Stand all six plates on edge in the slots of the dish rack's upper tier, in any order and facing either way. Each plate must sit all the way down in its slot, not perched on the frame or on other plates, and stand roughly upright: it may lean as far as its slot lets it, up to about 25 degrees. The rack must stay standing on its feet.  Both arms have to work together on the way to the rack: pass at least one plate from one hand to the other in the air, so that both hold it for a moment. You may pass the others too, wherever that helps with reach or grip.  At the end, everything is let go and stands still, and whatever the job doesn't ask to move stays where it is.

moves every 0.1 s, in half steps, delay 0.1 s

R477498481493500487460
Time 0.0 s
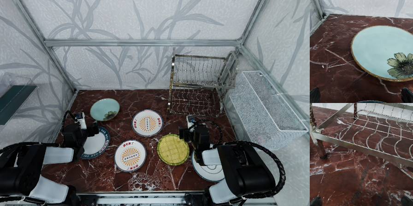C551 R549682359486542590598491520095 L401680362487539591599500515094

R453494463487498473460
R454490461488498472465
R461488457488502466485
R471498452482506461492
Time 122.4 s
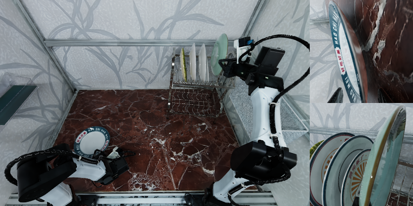C551 R574592389456523587590511542006 L420695322446542573522590463040

R490496496 L499502521500500489500
R496500496 L502500524500500489500
R499498496 L503500520501500487500
R497498497 L509500517501500487500
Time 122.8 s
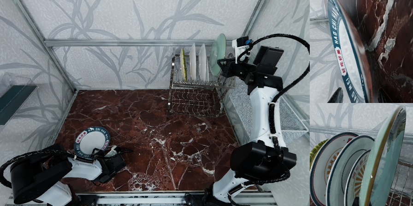C551 R573592389456523587590510543006 L417695323446543572521590462040

R499496499 L513500513504500487500
R499496499 L513500513504498487500
R499496499 L512500511504498487500
R499496499 L512500511504498487500
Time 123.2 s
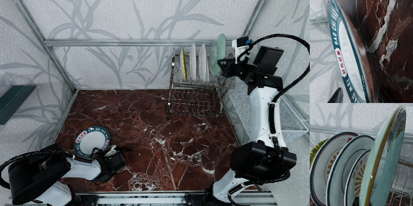C551 R573592389456523587590510543006 L418695323446544572521590461040

R499496499 L510500510504498487500
R499496499 L509500508504500490500
R499496499 L507500507501500493500
R499496499 L503500503
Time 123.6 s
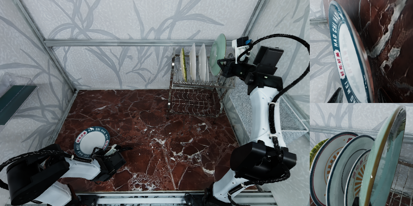C551 R573592389456523587590510543006 L419695325448545572526589463040

R499496499
R499496499
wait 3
R500504494
R500508492
R501514487
R501514487500500503495
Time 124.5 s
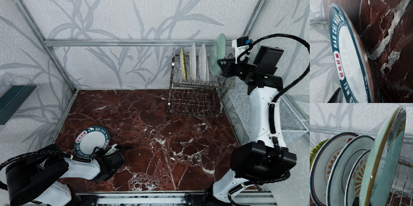C551 R573593389456524586590511543006 L419695325448546572526589463040

R501514490
R504510493
R503512494
R504512496
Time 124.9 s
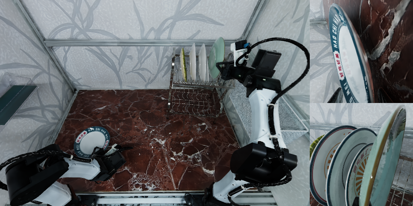C551 R573596388455525586590512543006 L419695325448546572526589463040

R503512494
R504510496
R503508494
R503508494506500500495
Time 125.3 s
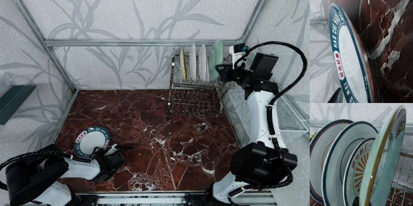C551 R573599388455525586589512543006 L419695325448546572526589463040

R503510494506500500495
R504512493506500500495
R504512493
R504508493
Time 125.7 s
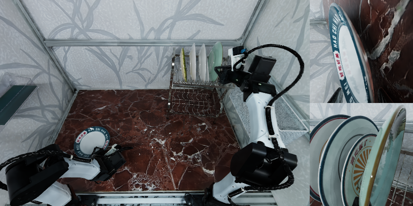C551 R573602388455525586589512543006 L419695325448546572526589463040

R503508494
R504512496
R504518496
R504522496
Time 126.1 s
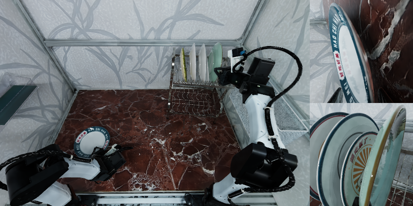C551 R573603388456524586590511543006 L419695325448546572526589463040

R503524497
R501522496
R503520494
R503524494
